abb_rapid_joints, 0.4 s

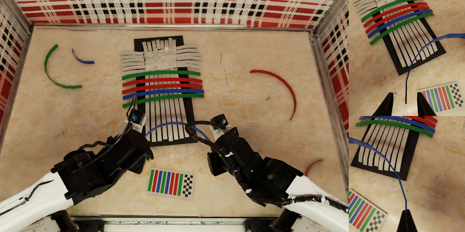R joints 48 61 38 -28 12 23, 221 -110 122, 56 31 -77, 38 -92 -10, 1. L joints -55 65 51 -41 -22 -27, 220 102 163, 59 -21 -78, -36 -93 -1, 31. Camera -2 8 859, 40 -1 -92, -1 -100 1
T_ROB_R: MoveAbsJ [48.1,61.5,38.0,-28.3,12.5,23.1], vmax, fine, tool0;
T_ROB_R: g_MoveTo 0.6;
T_ROB_L: MoveAbsJ [-54.5,65.4,50.6,-41.4,-21.5,-26.6], vmax, fine, tool0;
T_ROB_L: g_MoveTo 30.7;

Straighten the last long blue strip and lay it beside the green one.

T_ROB_R: MoveAbsJ [48.1,61.5,37.7,-28.3,12.5,23.1], vmax, fine, tool0;
T_ROB_R: g_MoveTo 0.0;
T_ROB_L: MoveAbsJ [-54.5,65.7,49.4,-40.2,-21.4,-26.1], vmax, fine, tool0;
